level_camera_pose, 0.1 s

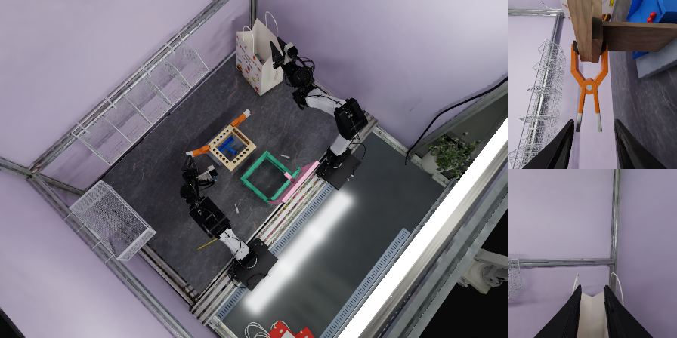R 90 1115 834, -52 -39 76, 83 -2 56, 30. L -274 1389 428, -9 3 100, 3 100 -2, 51. Camera 1498, 0 96 27, 100 0 0
R522779458448461576583498556030 L431847357491503600503600498051

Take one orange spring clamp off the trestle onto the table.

L431846358492501600501600499052
